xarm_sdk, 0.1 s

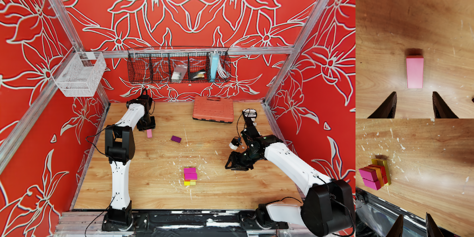R 202 -180 115, -2 47 -88, -1 -88 -47, 32. L 466 245 65, 11 3 -99, 20 -98 -1, 46. Camera -107 53 869, 63 1 -78, -1 -100 -2
right.set_servo_cartesian([202.4, -179.9, 114.8, -152.0, 1.2, -0.2])
right.set_gripper_position(297)
left.set_servo_cartesian([466.1, 245.3, 64.8, -179.6, -6.7, 11.2])
left.set_gripper_position(424)

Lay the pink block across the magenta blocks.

right.set_gripper_position(294)
left.set_servo_cartesian([467.2, 245.5, 61.6, -180.1, -6.6, 11.8])
left.set_gripper_position(425)
